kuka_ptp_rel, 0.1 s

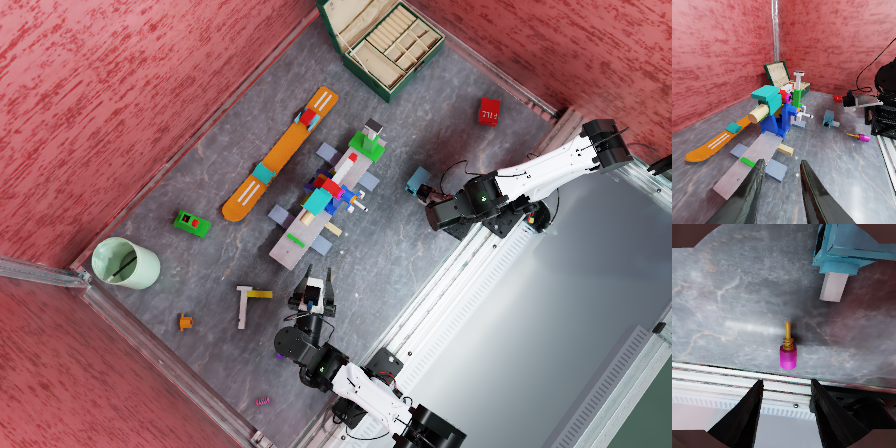R joints 60 71 46 -62 0 51, 97 -138 70, 2 2 -100, 16 -99 -2, 47. L joints 7 56 19 19 66 16, 256 177 189, 49 -86 -14, -87 -49 0, 34. Camera 149 255 1323, 13 -16 -98, -77 -64 0

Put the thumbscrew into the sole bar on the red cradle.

R: GRIP(47.3)
L: GRIP(34.2)
